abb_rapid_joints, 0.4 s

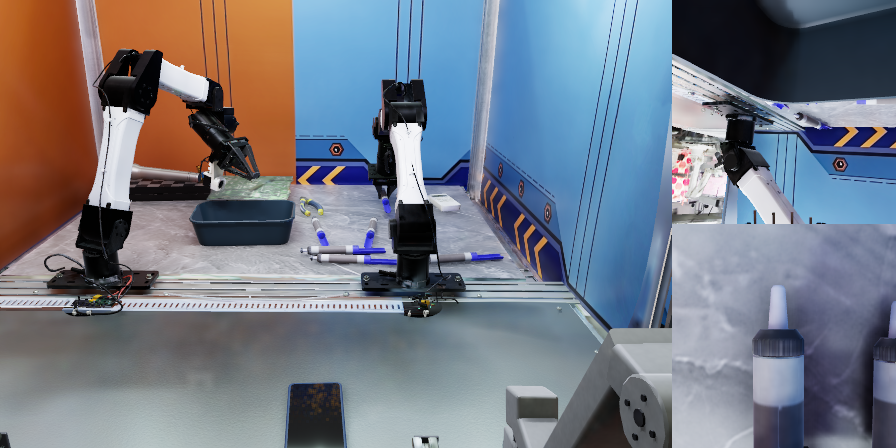R joints 2 137 110 -40 0 0, 553 -289 30, 40 2 -92, 2 -100 -1, 18. L joints -22 113 93 -77 52 -87, 278 49 162, -36 -69 -63, 91 -40 -8, 24. Camera -976 -165 491, 94 1 -34, 1 -100 0
T_ROB_R: MoveAbsJ [1.7,136.5,109.8,-40.4,-0.3,0.3], vmax, fine, tool0;
T_ROB_R: g_MoveTo 18.4;
T_ROB_L: MoveAbsJ [-22.4,113.2,92.9,-77.1,52.0,-86.8], vmax, fine, tool0;
T_ROB_L: g_MoveTo 23.7;

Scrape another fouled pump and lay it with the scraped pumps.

T_ROB_R: MoveAbsJ [1.5,136.9,108.6,-40.5,0.8,0.2], vmax, fine, tool0;
T_ROB_R: g_MoveTo 0.0;
T_ROB_L: MoveAbsJ [-22.5,113.1,92.6,-73.0,52.0,-86.9], vmax, fine, tool0;
T_ROB_L: g_MoveTo 0.0;
